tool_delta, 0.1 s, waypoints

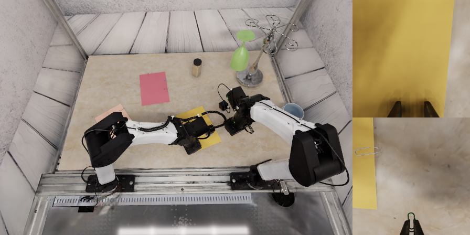R 235 772 343, -2 100 7, 88 -1 47, 7. L 63 810 289, 29 94 16, 43 2 -90, 23. Camera 825, -2 88 47, 100 2 0

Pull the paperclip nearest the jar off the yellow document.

R457517496501503497495 L474501515499489499499
